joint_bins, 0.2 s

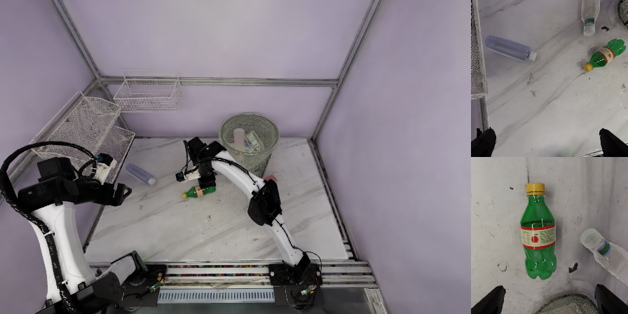R joints 45 133 136 -73 -3 -66, 353 79 147, 18 26 -95, 91 34 26, 83. L joints 28 62 85 -84 24 36, 215 344 294, 57 -14 -81, -24 -97 0, 92. Camera -122 -56 880, 63 -2 -77, -1 -100 2

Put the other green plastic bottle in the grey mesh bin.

128 129 130 127 128 127 230 128 128 128 128 128 128 255
